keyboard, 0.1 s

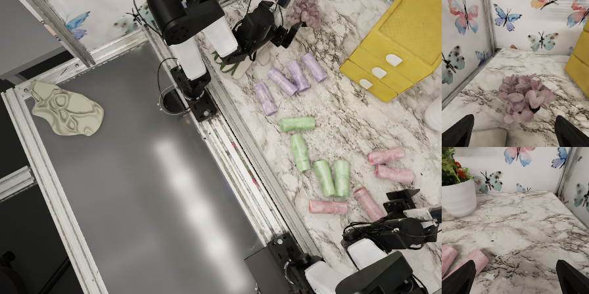R 535 782 9, 89 27 37, 39 -1 -92, 86. L 198 763 573, 69 25 68, 70 -1 -71, 86. Camera 881, 0 98 22, 100 0 0

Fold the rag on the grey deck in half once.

L> a1 r1 s3 k1
